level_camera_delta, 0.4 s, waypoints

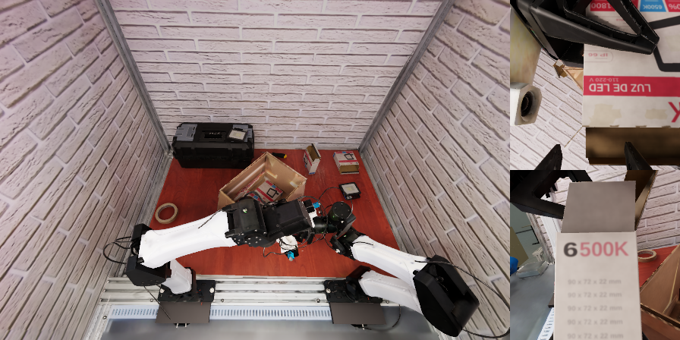R 103 653 282, -100 0 -7, -7 22 97, 37. L 81 562 297, 29 68 67, -83 53 -18, 51. Camera 893, 1 78 63, 100 -2 0

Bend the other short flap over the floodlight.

R500500500500500500498 L502509498500501500499
